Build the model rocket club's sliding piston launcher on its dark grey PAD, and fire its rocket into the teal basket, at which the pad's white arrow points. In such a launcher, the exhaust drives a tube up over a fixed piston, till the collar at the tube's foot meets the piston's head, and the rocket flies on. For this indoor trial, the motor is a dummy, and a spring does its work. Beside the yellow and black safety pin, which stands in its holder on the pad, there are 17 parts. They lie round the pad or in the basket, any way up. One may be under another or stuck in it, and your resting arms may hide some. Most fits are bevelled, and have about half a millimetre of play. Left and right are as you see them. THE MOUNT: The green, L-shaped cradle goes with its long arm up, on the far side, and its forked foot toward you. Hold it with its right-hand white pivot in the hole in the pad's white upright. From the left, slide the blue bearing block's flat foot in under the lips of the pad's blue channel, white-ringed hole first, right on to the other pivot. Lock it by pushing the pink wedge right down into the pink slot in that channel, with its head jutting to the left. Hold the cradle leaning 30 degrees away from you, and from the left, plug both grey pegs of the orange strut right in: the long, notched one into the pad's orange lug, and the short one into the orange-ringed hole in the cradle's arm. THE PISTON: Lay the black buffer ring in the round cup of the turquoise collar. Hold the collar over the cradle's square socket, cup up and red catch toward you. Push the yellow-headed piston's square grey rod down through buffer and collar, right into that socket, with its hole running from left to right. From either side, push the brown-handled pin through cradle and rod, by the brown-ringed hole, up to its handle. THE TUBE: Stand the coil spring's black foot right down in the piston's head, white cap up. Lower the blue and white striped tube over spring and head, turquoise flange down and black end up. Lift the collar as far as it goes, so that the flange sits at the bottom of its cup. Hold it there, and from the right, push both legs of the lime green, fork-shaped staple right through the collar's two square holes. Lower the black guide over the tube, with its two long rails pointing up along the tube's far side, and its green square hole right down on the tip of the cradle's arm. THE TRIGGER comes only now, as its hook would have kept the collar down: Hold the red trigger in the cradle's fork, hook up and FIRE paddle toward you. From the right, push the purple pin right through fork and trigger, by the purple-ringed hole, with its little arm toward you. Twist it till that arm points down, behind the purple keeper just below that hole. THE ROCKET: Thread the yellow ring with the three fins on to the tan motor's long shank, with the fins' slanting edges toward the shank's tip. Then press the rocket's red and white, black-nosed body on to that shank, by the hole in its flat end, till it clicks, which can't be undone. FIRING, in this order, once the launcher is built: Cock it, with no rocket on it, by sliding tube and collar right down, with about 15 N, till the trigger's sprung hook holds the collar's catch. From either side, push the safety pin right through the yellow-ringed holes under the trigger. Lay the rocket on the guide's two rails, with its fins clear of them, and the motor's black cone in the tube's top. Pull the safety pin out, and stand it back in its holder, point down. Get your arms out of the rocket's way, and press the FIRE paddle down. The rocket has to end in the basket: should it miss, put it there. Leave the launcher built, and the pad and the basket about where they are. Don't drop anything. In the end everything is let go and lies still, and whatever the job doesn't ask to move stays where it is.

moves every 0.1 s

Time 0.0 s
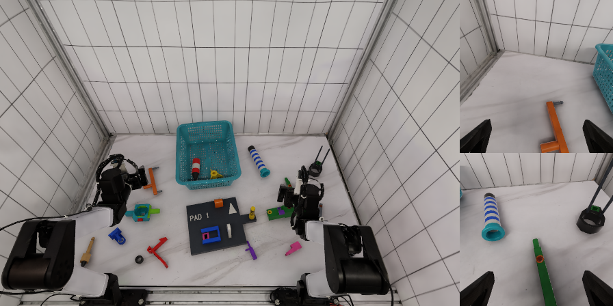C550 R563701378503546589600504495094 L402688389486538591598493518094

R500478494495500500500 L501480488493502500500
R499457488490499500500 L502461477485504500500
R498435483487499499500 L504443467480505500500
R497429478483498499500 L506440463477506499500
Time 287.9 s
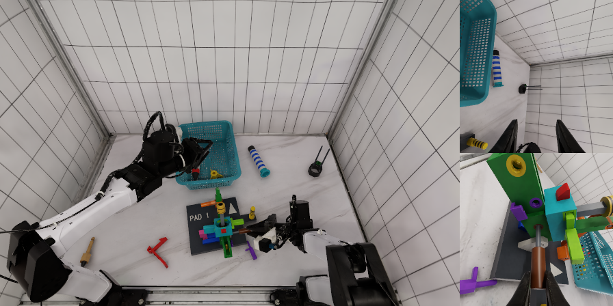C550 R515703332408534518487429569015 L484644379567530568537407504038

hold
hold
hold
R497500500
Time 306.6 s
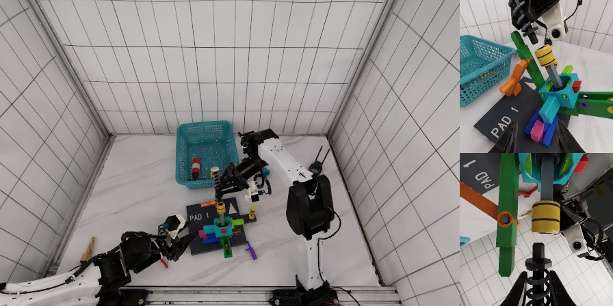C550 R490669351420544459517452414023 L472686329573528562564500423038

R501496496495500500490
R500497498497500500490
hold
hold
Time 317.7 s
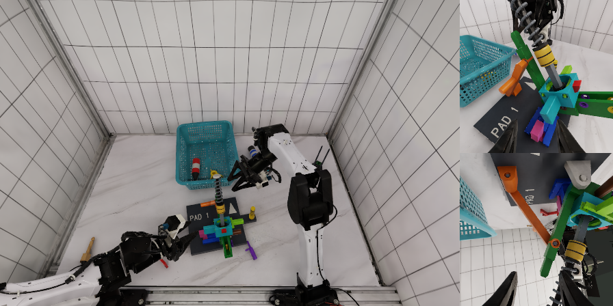C550 R502678364426558467533489406044 L472686329573528562564500423038

R515501528531488499500
R514500530531487499505
R515501530531487498506
R515501530531486498506
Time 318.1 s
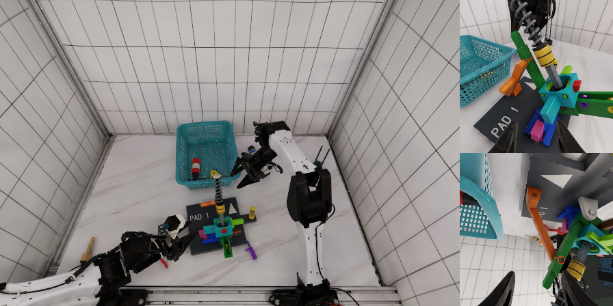C550 R505680369431567472544507410049 L472686329573528562564500423038

R516500530531486497500
R515499532531485497500
R516500533530485496500
R516500535530485496506
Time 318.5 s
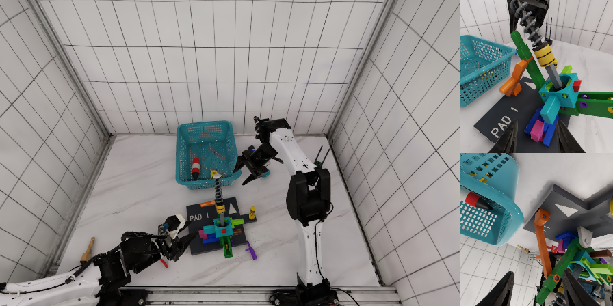C550 R509684376440577479559526424053 L472686329573528562564500423038

R516501536530484495506
R517501538530484495500
R517500540530484495500
R517500541530484494500
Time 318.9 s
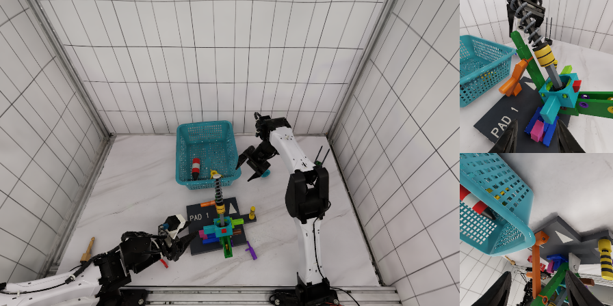C550 R512687382448584486571534439057 L472686329573528562564500423038

R517500542530483494500
R516501544530483493500
R516501546530483493500
R517501548530483492500
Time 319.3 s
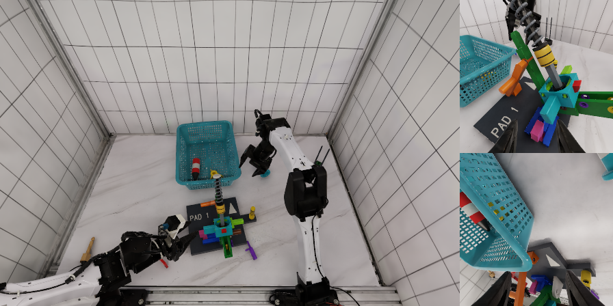C550 R517692391458591496584538462057 L472686329573528562564500423038

R517501550530483492500
R517501552530482491500
R516501553530482491500
R516502555529482490500
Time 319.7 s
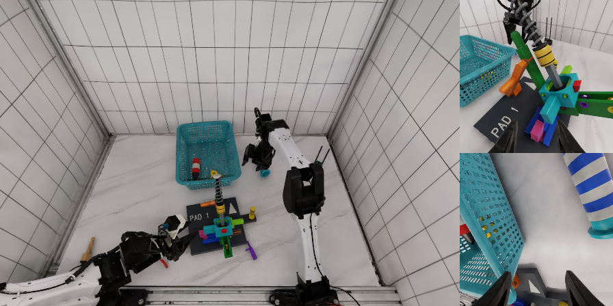C550 R521698400467594507593534485057 L472686329573528562564500423038

R515503556529482490500
R516503558529482489500
R516503557529483489500
R513495547524488492500
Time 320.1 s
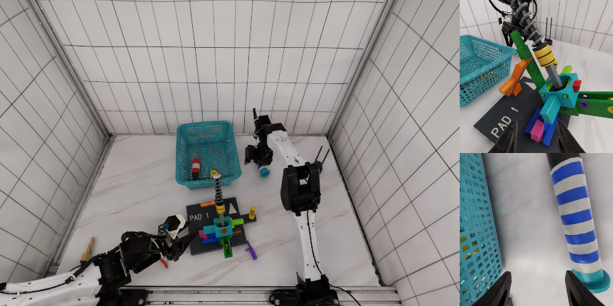C550 R524706410476595518597523507057 L472686329573528562564500423038

R512491545523489493500
R512491543522489493500
R511492542521490493500
R510490536518493496500
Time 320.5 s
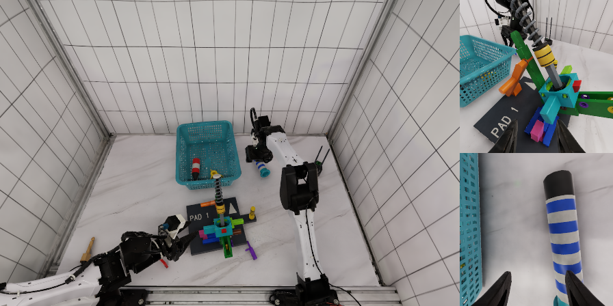C550 R526709417481595527597514520057 L472686329573528562564500423038

R509489533517494496500
R509487532516495497500
R508489530515495497500
R508491527513496498500
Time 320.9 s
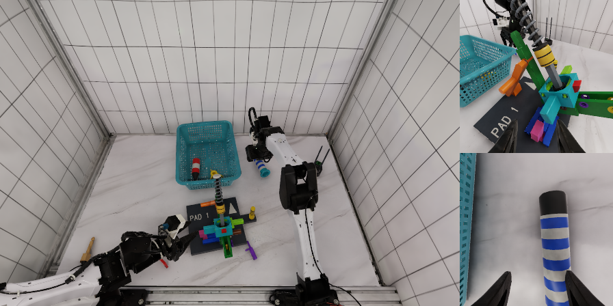C550 R527710421484593532596508526057 L472686329573528562564500423038

R508491526512496498500
R508490526512496498500
R508489526513496498500
R507486526513497499500
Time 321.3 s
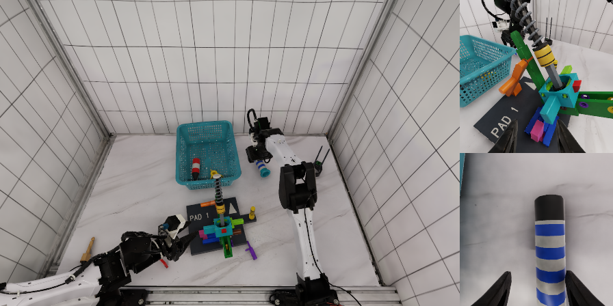C550 R529713423487593535595502532057 L472686329573528562564500423038

R506483523512498501500
R505484520510499502500
R505485518509500502500
R505486517508501502500
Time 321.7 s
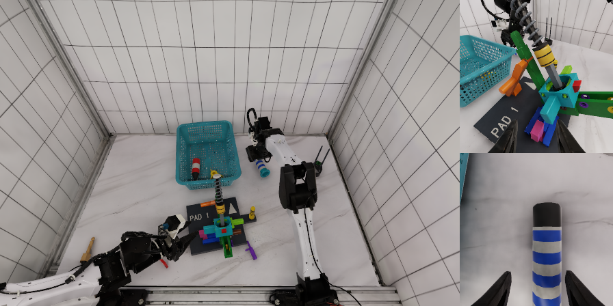C550 R529712425487592537594500533057 L472686329573528562564500423038

R504486517508501503500
R503487515507501503500
R502488512506500502500
R499490508504500501500
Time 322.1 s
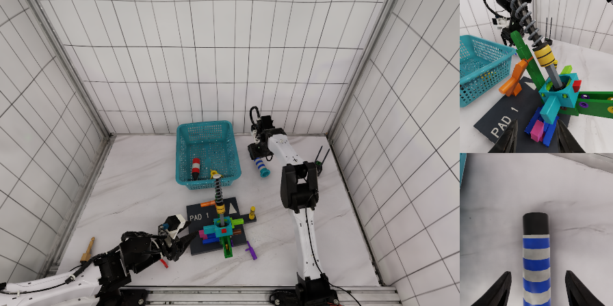C550 R531711428487590541595499532057 L472686329573528562564500423038

R496491504503499501500
R496493502
R497497500
R498498499
